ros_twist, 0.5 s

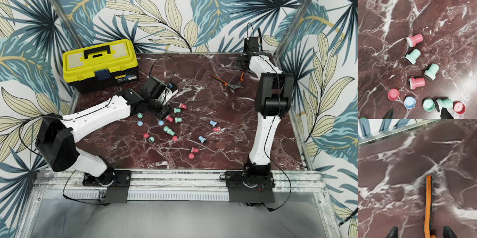R 567 -342 83, 58 -15 -80, -30 -95 -4, 44. L 274 55 140, 38 -35 -86, -70 -71 -3, 44. Camera -159 -24 879, 46 2 -89, 1 -100 -2

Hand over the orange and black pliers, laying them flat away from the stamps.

right_twist: {linear: {x: 0.013, y: -0.006, z: -0.021}, angular: {x: 0.02, y: 0.03, z: -0.03}}
right_gripper: {position: 0.044}
left_twist: {linear: {x: -0.008, y: -0.019, z: 0.004}, angular: {x: 0.02, y: 0.05, z: -0.05}}
left_gripper: {position: 0.044}
